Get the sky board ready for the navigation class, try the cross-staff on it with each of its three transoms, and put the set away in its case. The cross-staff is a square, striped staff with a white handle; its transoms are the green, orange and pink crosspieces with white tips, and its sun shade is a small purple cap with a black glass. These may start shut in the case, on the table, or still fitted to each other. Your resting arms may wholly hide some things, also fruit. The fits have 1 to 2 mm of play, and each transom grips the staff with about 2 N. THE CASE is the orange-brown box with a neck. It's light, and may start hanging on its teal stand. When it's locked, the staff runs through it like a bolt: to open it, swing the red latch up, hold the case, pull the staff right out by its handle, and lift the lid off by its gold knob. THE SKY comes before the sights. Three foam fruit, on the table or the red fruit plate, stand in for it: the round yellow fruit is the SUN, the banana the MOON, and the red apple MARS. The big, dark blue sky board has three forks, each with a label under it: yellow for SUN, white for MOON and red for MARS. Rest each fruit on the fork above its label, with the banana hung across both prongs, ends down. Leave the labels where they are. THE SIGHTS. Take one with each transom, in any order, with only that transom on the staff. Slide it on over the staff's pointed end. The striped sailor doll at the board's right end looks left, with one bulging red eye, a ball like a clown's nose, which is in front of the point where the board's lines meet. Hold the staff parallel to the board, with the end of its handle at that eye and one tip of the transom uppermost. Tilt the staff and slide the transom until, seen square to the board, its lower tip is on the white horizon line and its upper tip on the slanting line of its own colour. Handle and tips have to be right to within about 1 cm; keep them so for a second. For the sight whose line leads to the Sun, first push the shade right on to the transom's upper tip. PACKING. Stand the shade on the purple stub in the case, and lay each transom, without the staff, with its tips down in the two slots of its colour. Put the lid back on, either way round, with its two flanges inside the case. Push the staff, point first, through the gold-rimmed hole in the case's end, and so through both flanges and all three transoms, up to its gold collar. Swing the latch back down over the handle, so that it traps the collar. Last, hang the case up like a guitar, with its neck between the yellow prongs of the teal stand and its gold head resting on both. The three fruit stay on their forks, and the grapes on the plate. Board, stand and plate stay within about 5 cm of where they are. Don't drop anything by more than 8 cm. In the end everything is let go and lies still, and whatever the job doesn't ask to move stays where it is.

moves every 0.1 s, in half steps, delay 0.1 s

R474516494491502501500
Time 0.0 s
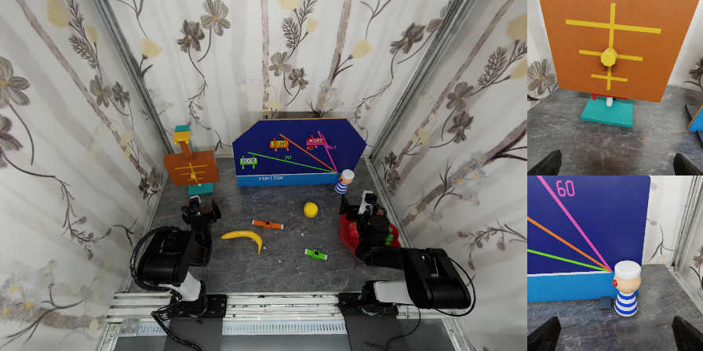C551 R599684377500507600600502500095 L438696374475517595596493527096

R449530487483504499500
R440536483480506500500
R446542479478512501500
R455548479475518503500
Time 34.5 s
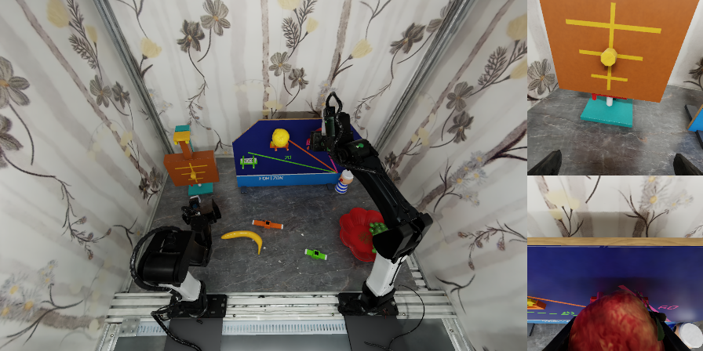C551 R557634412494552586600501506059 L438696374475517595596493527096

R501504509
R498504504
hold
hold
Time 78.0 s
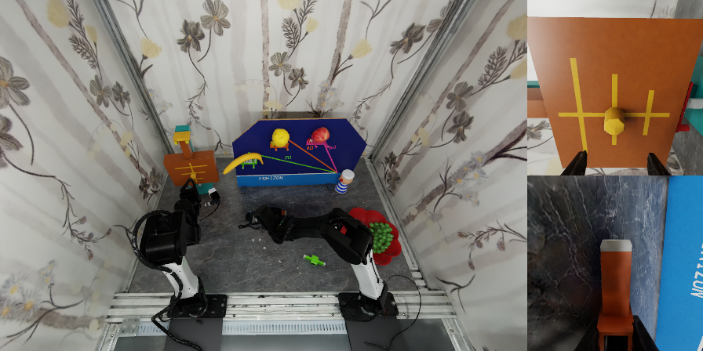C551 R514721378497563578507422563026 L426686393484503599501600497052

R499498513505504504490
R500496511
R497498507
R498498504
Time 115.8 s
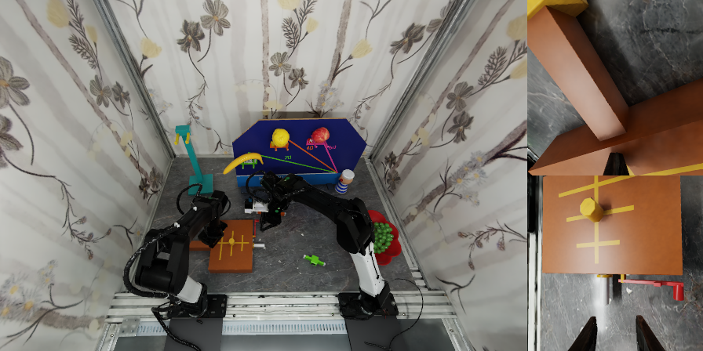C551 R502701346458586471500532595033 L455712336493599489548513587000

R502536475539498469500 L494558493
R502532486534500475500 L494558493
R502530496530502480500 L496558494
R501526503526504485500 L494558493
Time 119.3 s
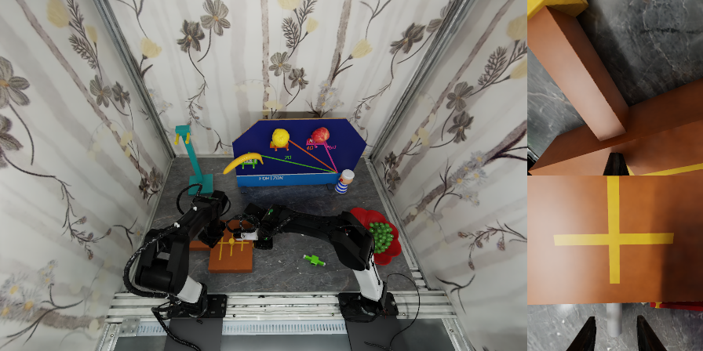C551 R500716336481598501500499600034 L455712336493599489548513587000

R501542498496500494500 L496558494
R501536498496500494500 L496558494
R501532498496500494500 L494558493
R503532497496500494500 L496558494
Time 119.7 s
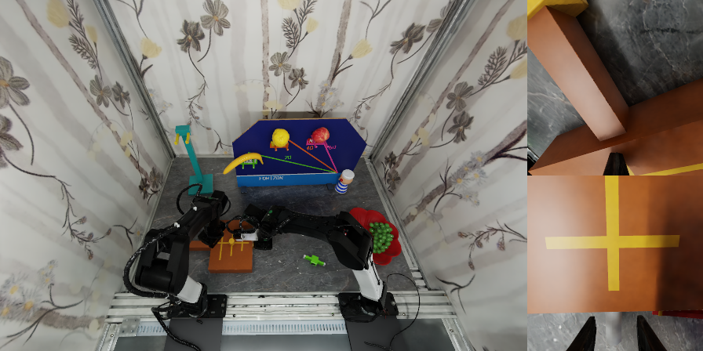C551 R500718336481598501500499600034 L455712336493599489548513587000

R503532497496500494500 L496556494
R503528497496500494500 L494556493
R501516498 L496556494
R500504500 L496556494
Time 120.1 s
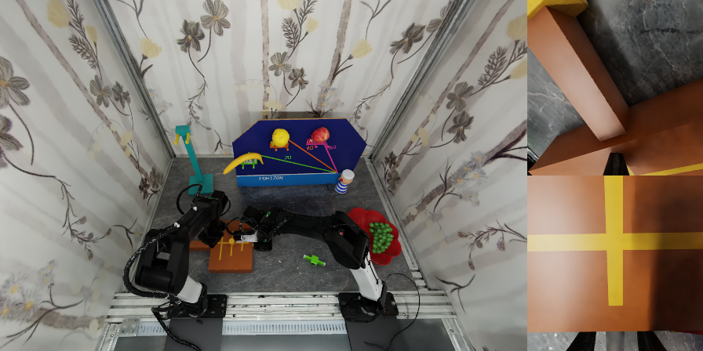C551 R500722336484599500500500600034 L455712336493599489548513587000

R497496501 L496558494
R497494501 L494556493
R497494501 L494556493
R497494501 L496556494
R497494501 L496556494
R497494501 L496556494
R497496501 L494558493
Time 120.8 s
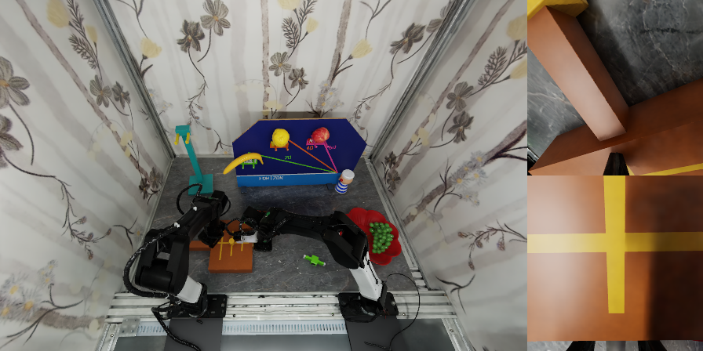C551 R500722336484599500500500600034 L455712336493599489548513587000

L494558493
L496558494
L496558494
L494558493
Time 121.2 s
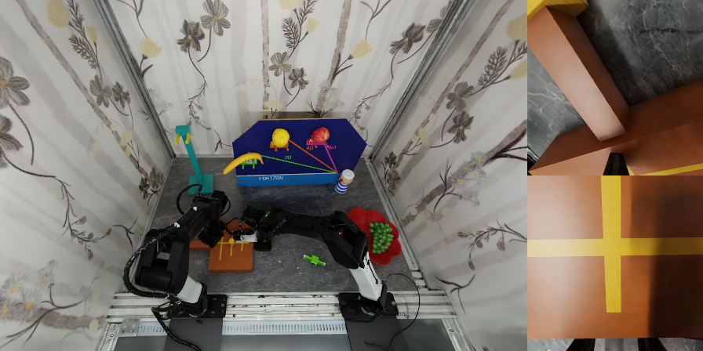C551 R500722336484599500500500600034 L455712336493599489548513587000

L494558493
L496558494
R500500500500500500466 L494558493
R500500500500500500466 L494558493
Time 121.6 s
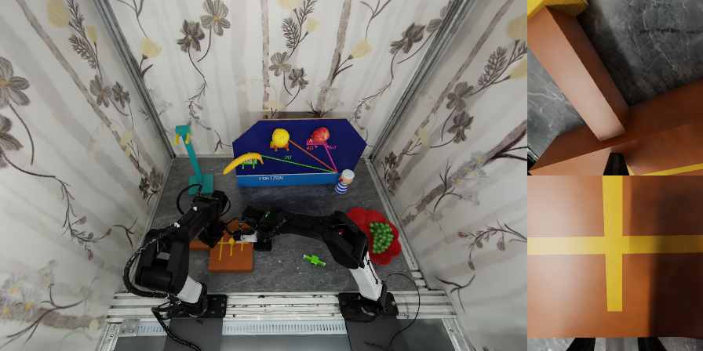C551 R500722336484599500500500600024 L455712336493599489548513587000

R500500500500500500487 L496558494
R500500500500500500488 L496558494
R500500500500500500488 L496558494
L494558493
L496558494
L496558494
L496558494
L496558494
L496558494
L494558493
L494558493
L496558494
R513500501 L496558494
R526500500 L494558493
R539502501 L494558493
R548502499 L496558494
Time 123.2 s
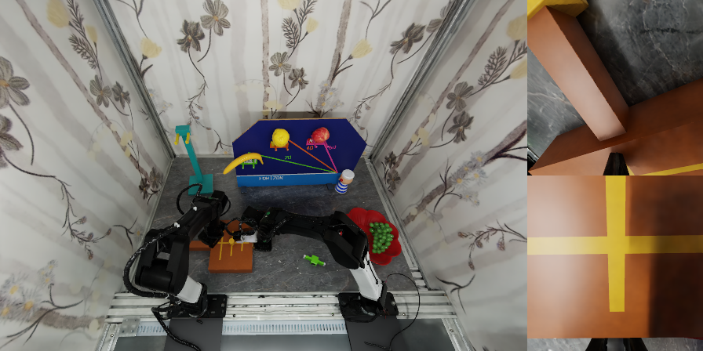C551 R500722336483599500500500600013 L455712336493599489548513587000

R568500498 L496556494
R592500497 L496556494
R612500497497500492490 L496556494
R610500496499500493490 L496556494
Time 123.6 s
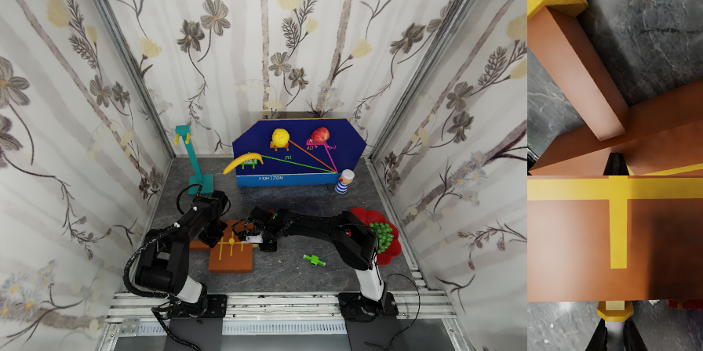C551 R506722336480598501500499600013 L455712336493599489548513587000

R605500498499498493490 L494558493
R600500499 L494558493
R600500499 L494558493
R600500499 L494558493
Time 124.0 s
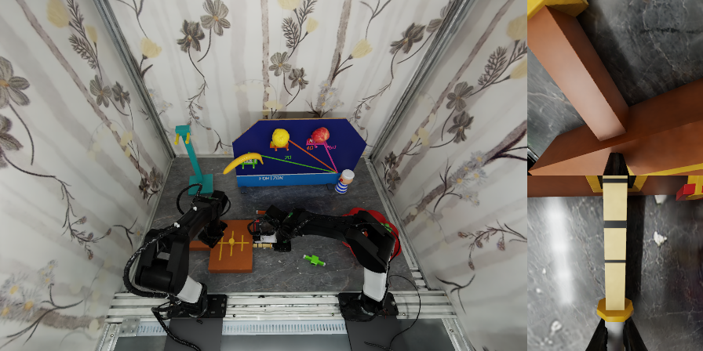C551 R521722336481598500500500600013 L455712336493599489548513587000

R600500499 L494558493
R598500500 L494558493
R596500499 L494558493
R594500498 L494558493
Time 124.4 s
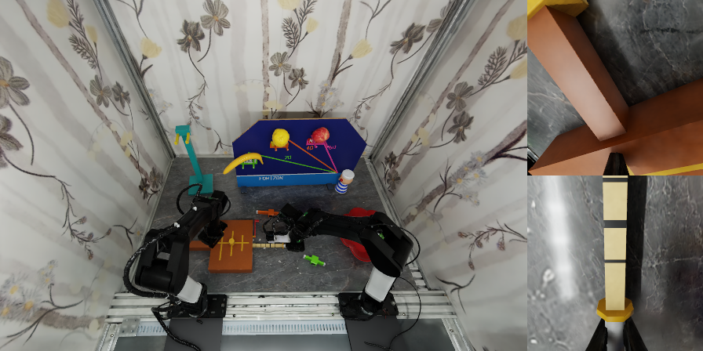C551 R533722336482598499500501600013 L455712336493599489548513587000

R592500497 L494558493
R590500497 L494558493
R590500497 L494558493
R590500497 L494558493
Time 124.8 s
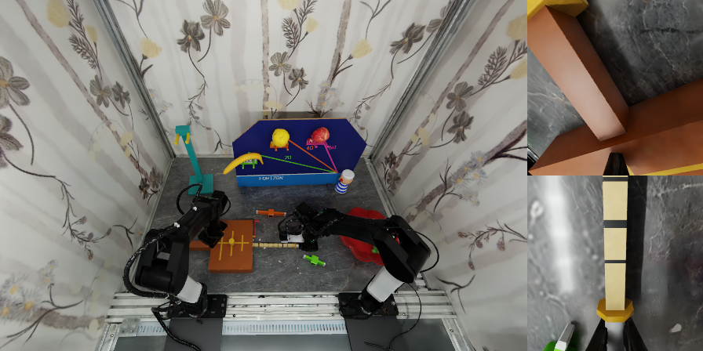C551 R547722336482598499500501600013 L455712336493599489548513587000

R588500496 L494558493
R587500495 L494558493
R561500495 L494558493
R556500495 L494558493
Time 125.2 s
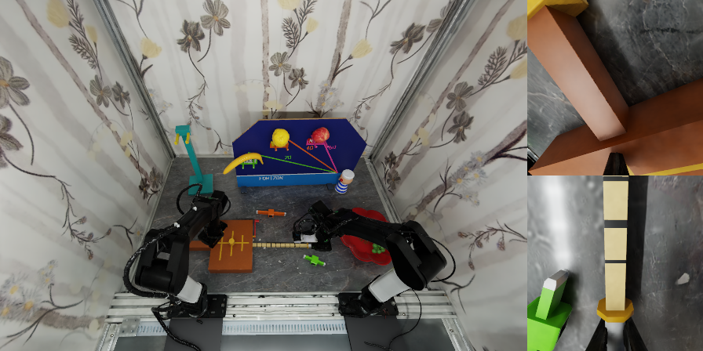C551 R559722336483599498500502600013 L455712336493599489548513587000

R552500496 L494558493
R555502493 L494558493
R540500493 L494558493
R532500490 L494558493
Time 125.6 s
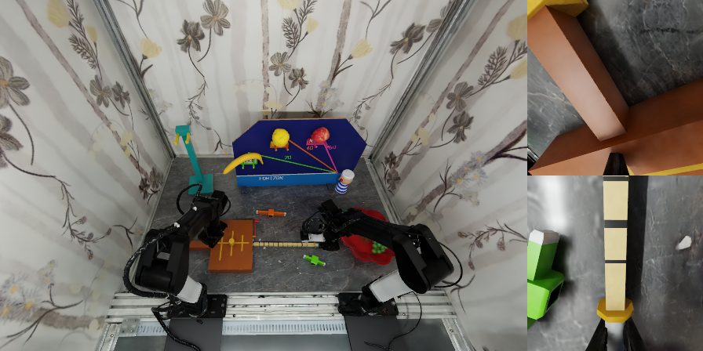C551 R566722337483599500501501600013 L455712336493599489548513587000

R529500488 L494558493
R532502485 L494558493
R530502485 L494558493
R529502484 L496558494
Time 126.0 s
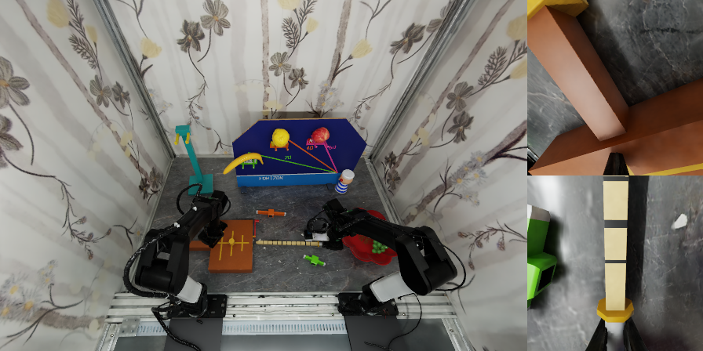C551 R569722338483599501501500600013 L455712336493599489548513587000

R527502483 L496556494
R527502483 L494556493
R520502483 L494556493
R515502480 L494556493
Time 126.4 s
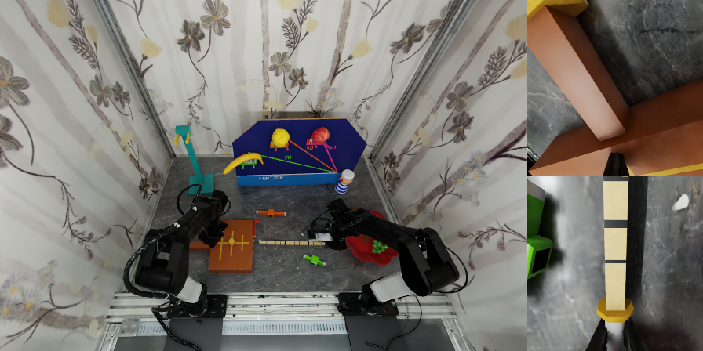C551 R572722338483599501501499600014 L455712336493599489548513587000

R510502482 L496556494
R508502482 L496556494
R508502482 L494556493
R508502482 L494556493
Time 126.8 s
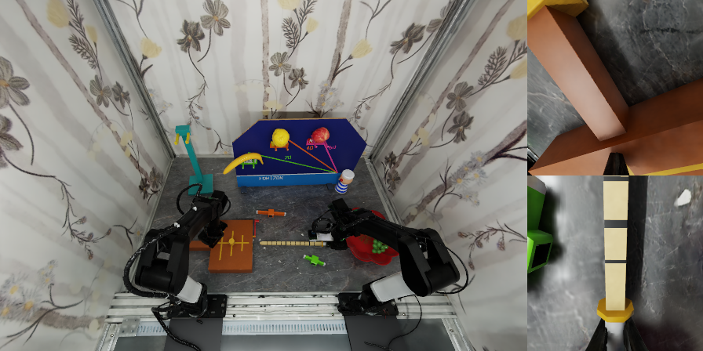C551 R573722338483599501500499600014 L455712336493599489548513587000

R506502485 L496556494
R502502490 L496556494
R500500496 L494558493
L494556493
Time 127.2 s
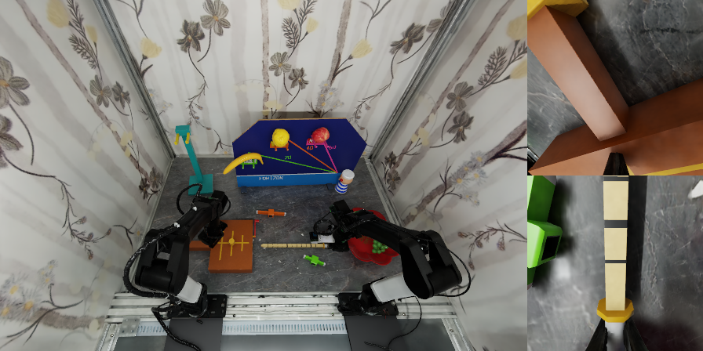C551 R574722336484599499499500600014 L455712336493599489548513587000

L496556494
L494558493
L494558493
L494558493
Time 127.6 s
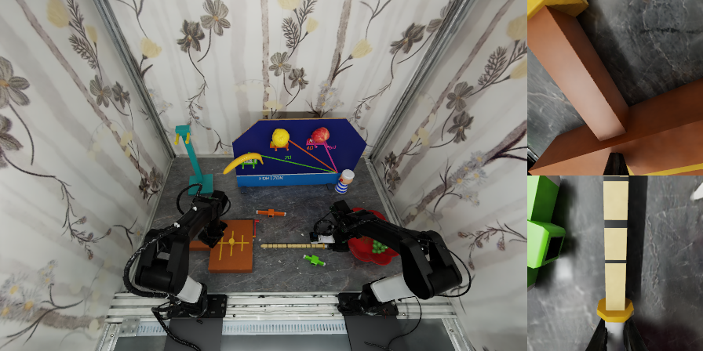C551 R574722336483599499499501600014 L455712336493599489548513587000

R502470501 L498516499
R504440500 L502474505
R506414502 L507440505497500503514
R505400509 L513408510500502504506
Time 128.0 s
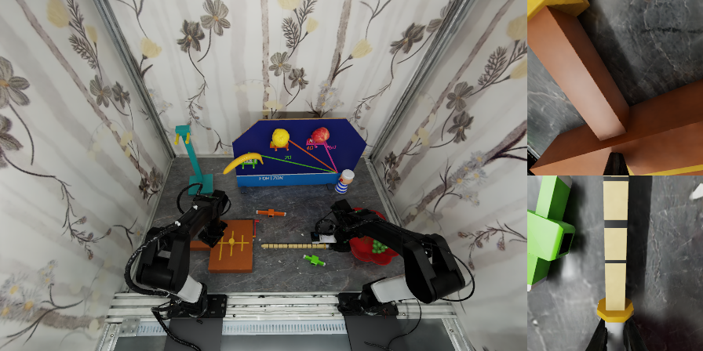C551 R574717335483599499499501600013 L455711336493599487548515586001

R506432502 L536410502510512506516
R506466492 L554432486517522511510
R504492486494500500490 L561458469520526515535
R500496494 L552468474522520516527
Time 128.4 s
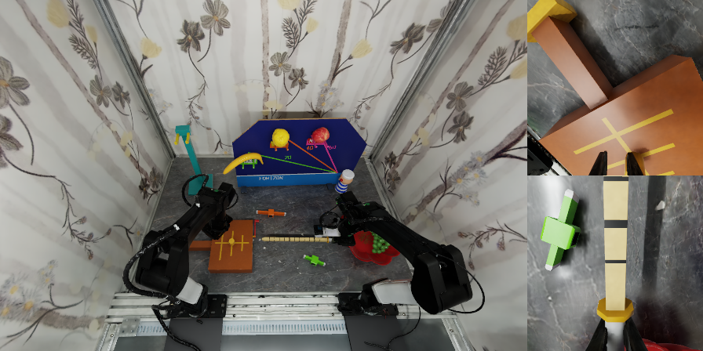C551 R575707336482598500500499600013 L461701339489599495556511582024

R499496502 L536476481521514513514
R498496504 L518484488516504509500
R500496504 L514484493514504508506
R498496506 L516484494515504506506
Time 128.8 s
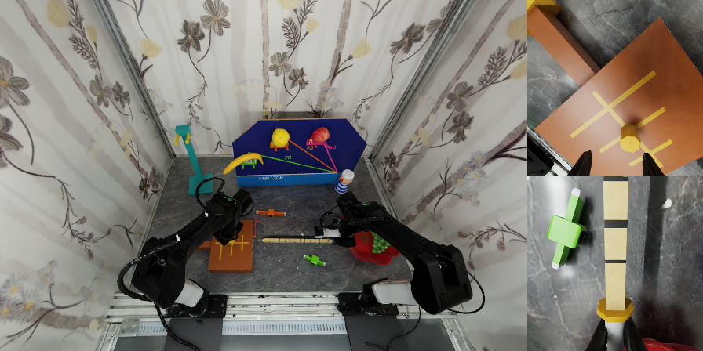C551 R575707335482598499500501600013 L468699336482598504564508576046

R498496506 L522484494516506504500
R498496506 L519484495514506502500
R498496506 L516484498514504502500
R498498504 L518484499514504502500
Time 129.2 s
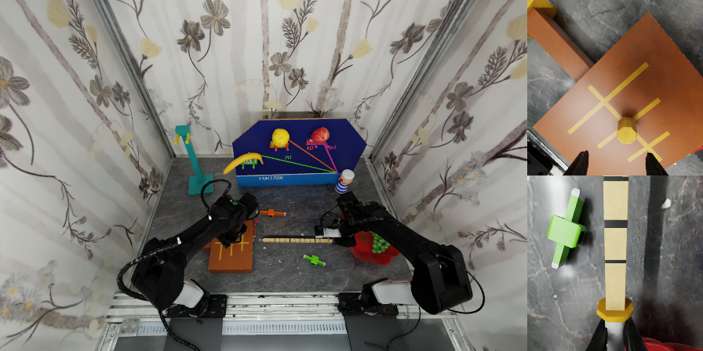C551 R575707336482598499500501600013 L471698335480598509568507573049

L520484498514506502500
L515486500513504501500
L510486502512500498500
L506486502510498498500
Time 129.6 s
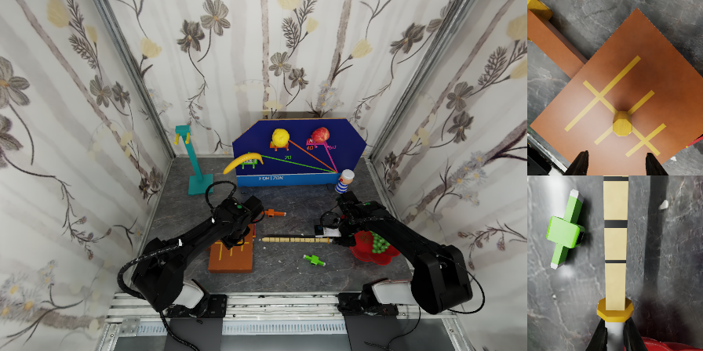C551 R575707336482598500500500600013 L473698335478597512570507571049

L506488502510498498500
L506488500508498497500
L506488500508500497500
L504490500508500497500
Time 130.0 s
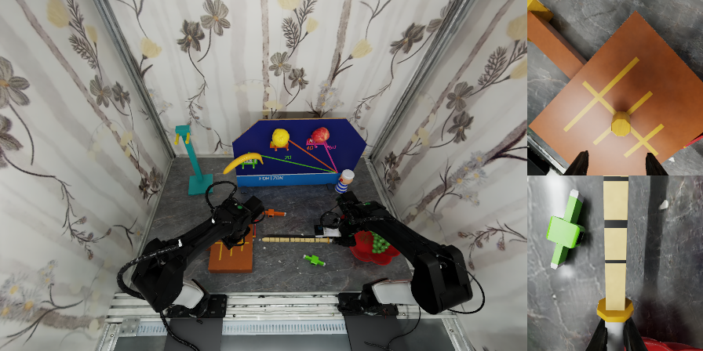C551 R575707336482598500500500600013 L474697335478597514570505571049

L502492501
hold
hold
hold
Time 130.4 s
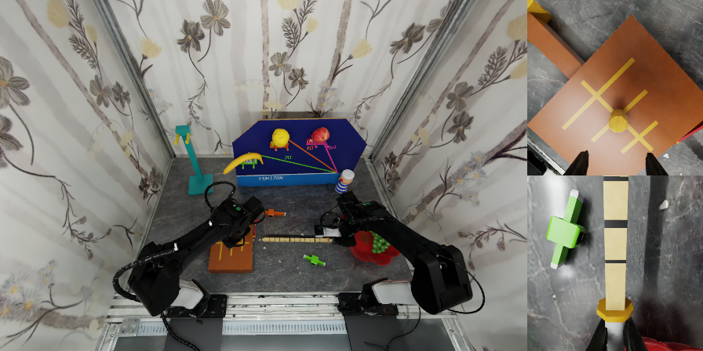C551 R575707336482598500500500600013 L474696335479596517570502571049

hold
L497524503500498500500
L495542507501498498500
L494552508502498496500
L499538513504498495500
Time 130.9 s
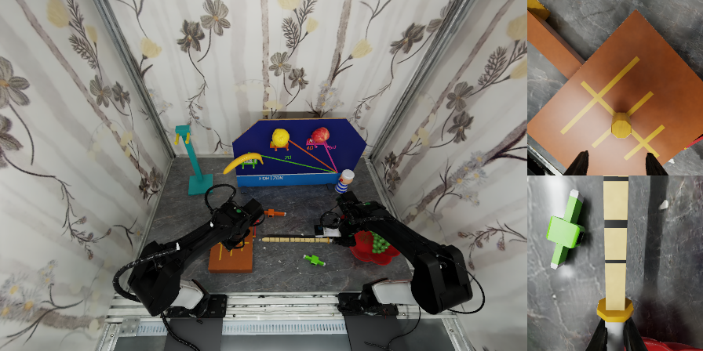C551 R575707336482598500500500600013 L473701334479596516570504572049

L501530518504498495500
L501526518
L498526514
L497526512
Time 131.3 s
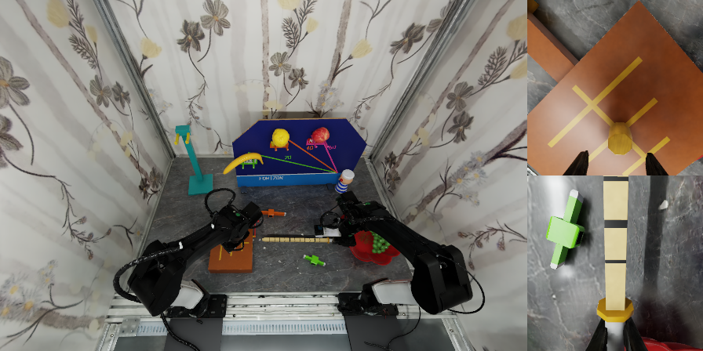C551 R575707336482598500500500600013 L473705335480596518569500573049

L495524511
L495524511
L494524508
L496522509
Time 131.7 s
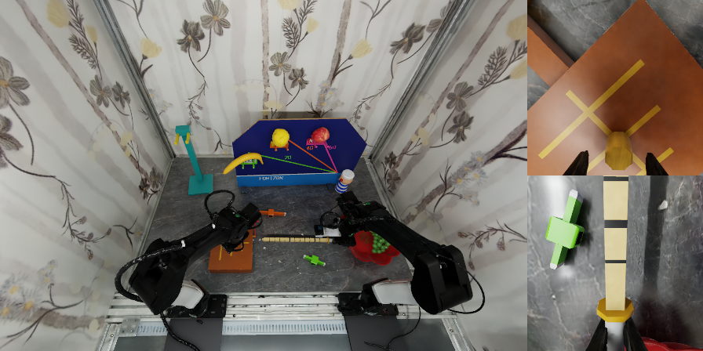C551 R575707336482598500500500600013 L472708336481596518568500573049

L497516507
L497512507
L496508505
L495508502
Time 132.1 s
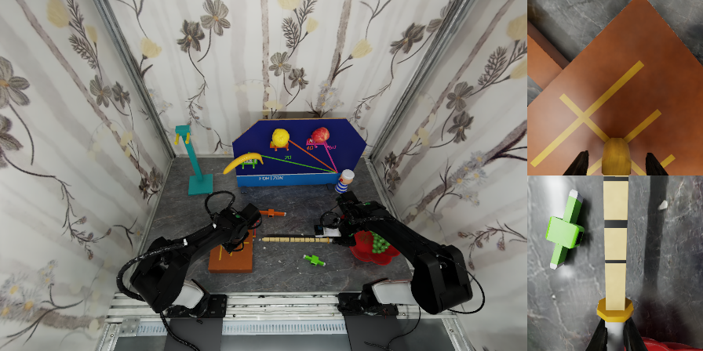C551 R575707336482598500500500600013 L473709337481596519568499573049

L495508502
L495506502
L497506501
hold
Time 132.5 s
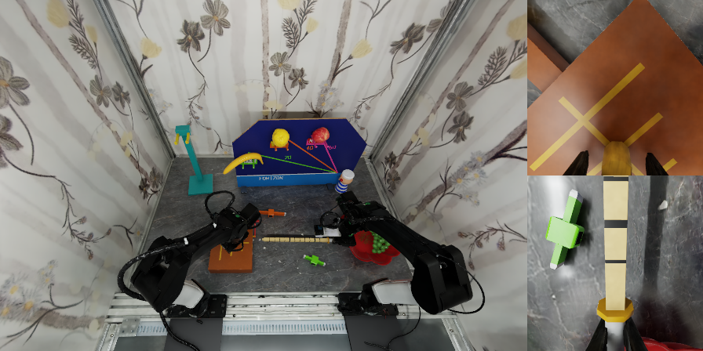C551 R575707336482598500500500600013 L472710337480596518569500573049

hold
hold
L500500500501500498460
L500500500501500498460
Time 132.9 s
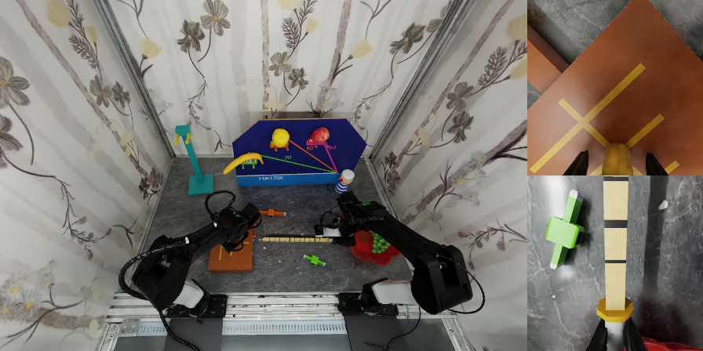C551 R575707336482598500500500600013 L472710337480596518569501572031

L500500500501500498469
L500500500501500498480
L501500498501500498479
L501500498501500498479
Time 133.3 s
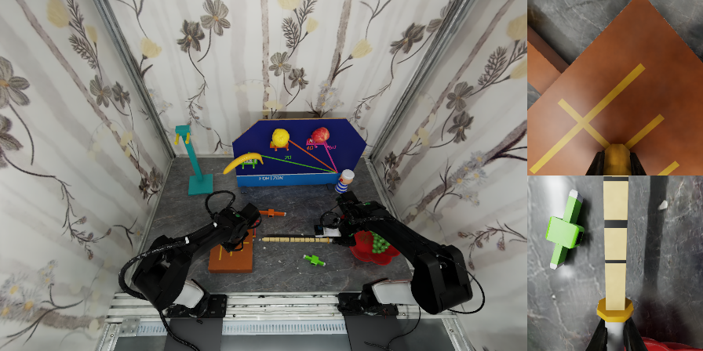C551 R575707336482598500500500600013 L472710337480596518569501572022

hold
hold
hold
hold
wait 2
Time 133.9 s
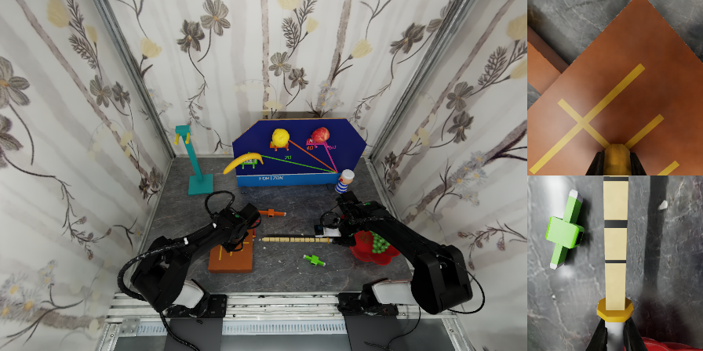C551 R575707336482598500500500600013 L472710337481596518569500572022

L500480500
L500458500
L502440501
L502422501
L496408505
L489400506
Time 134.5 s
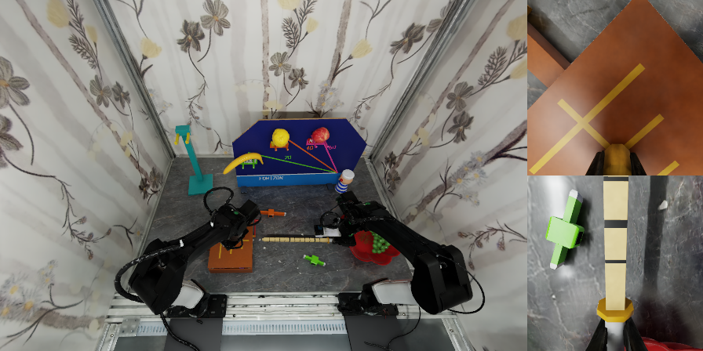C551 R575707336482598500500500600013 L472702338482597518569499572022

L463418521
L441442532
L426464536494504504490
L428472542494508504490
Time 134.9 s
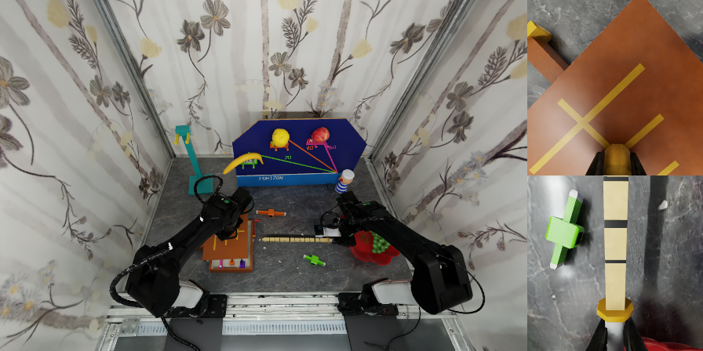C551 R575707336482598500500500600013 L466694342481597518566499575022

L438472550497512501490
L439478557499514502490
L463484543500514500490
L462488549502514501490
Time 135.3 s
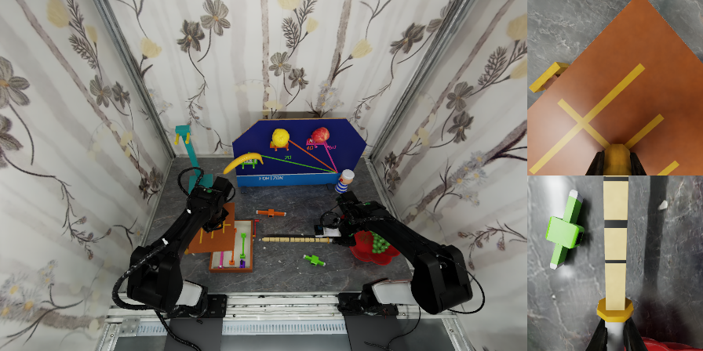C551 R575707336482598500500500600013 L451693349480597515565502576022

L459490557503512499490
L445492570504510500490
L458490558504510500490
L462494560507512499490
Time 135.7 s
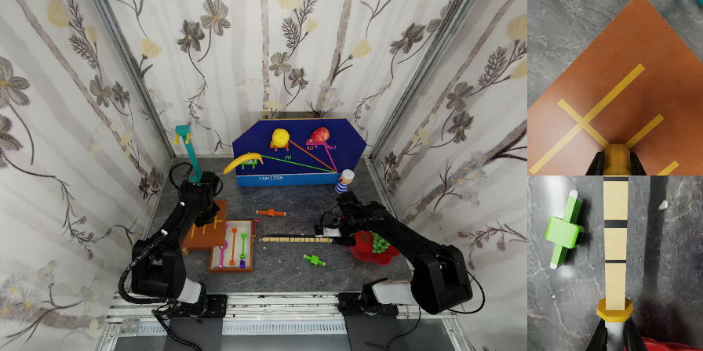C551 R575707336482598500500500600013 L442694354480597513566504575022

L458496563507512499490
L444502572507510499490
L457498562506506500490
L458500563508508501490
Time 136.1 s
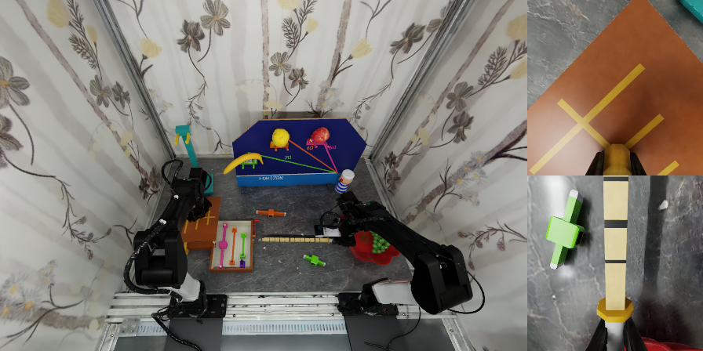C551 R575707336482598500500500600013 L435696359481597512567504574022

L457504567509510499490
L445510574509508499490
L454504563508506501490
L462508560510508502490
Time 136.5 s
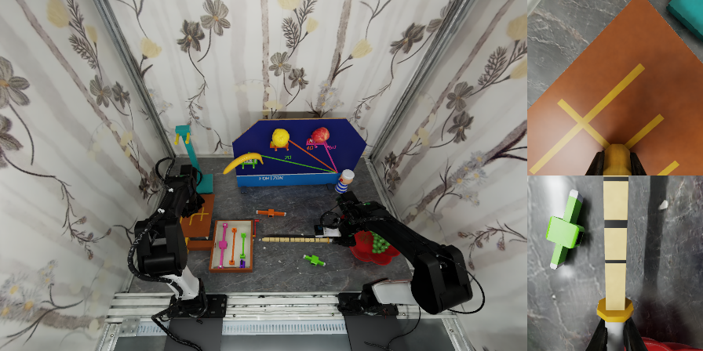C551 R575707336482598500500500600013 L425701365482598511567504574022

L470508555510508502490
L468510556510506502490
L466510555508504501490
L478498547510504502490
